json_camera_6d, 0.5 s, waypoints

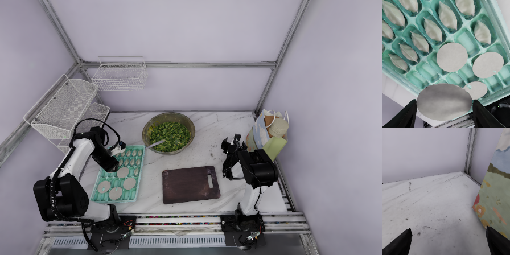R 262 83 959, 32 -59 74, 95 23 -22, 93. L -412 198 819, 0 64 77, 80 46 -39, 65. Camera 876, 0 -64 -77
{"right": {"position": [0.262, 0.083, 0.959], "rotation": [0.040, -0.770, -0.637, 0.946, 0.233, -0.223], "gripper": 0.093}, "left": {"position": [-0.412, 0.198, 0.819], "rotation": [0.601, -0.617, 0.508, 0.799, 0.462, -0.385], "gripper": 0.065}}

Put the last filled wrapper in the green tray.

{"right": {"position": [0.262, 0.083, 0.959], "rotation": [0.041, -0.769, -0.638, 0.946, 0.235, -0.223], "gripper": 0.093}, "left": {"position": [-0.444, 0.232, 0.865], "rotation": [0.622, -0.595, 0.509, 0.783, 0.471, -0.407], "gripper": 0.062}}
